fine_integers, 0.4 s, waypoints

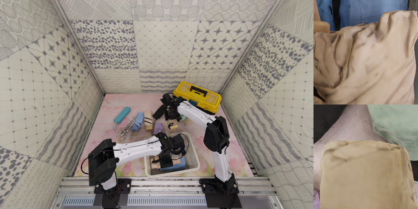R 406 -51 95, 27 -3 -96, 12 -99 7, 53. L 112 3 81, -10 -11 -99, -98 -17 12, 55. Camera -44 59 800, 63 0 -77, 0 -100 1
40617,-5138,9471,30571,2005,4197,5296,11241,319,8105,22960,-19209,-136,5451

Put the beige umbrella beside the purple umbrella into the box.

40141,-8423,20303,30784,4345,5274,1208,10668,159,5327,22736,-19181,-500,7274
